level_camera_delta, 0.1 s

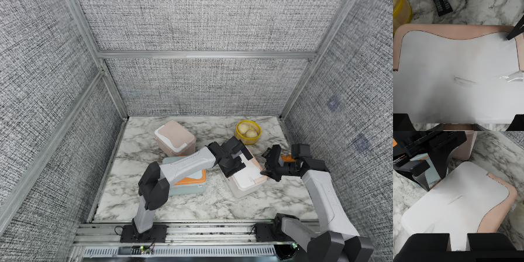R 312 732 342, -65 66 37, 47 -3 88, 0. L 153 754 364, 49 85 20, 38 0 -93, 42. Camera 900, 0 77 63, 100 0 0

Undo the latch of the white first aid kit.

R503513495494501497500 L492498496499500502493
